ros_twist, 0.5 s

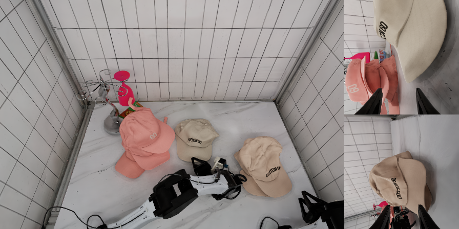R 150 -447 94, 94 16 -31, -31 -3 -95, 39. L 322 -45 44, 84 44 -31, -23 -22 -95, 45. Camera -96 61 903, 64 0 -77, -1 -100 0

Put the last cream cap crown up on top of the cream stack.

right_twist: {linear: {x: 0.000, y: 0.000, z: 0.000}, angular: {x: 0.00, y: 0.00, z: 0.00}}
right_gripper: {position: 0.040}
left_twist: {linear: {x: 0.001, y: 0.002, z: -0.001}, angular: {x: 0.01, y: 0.00, z: 0.01}}
left_gripper: {position: 0.045}
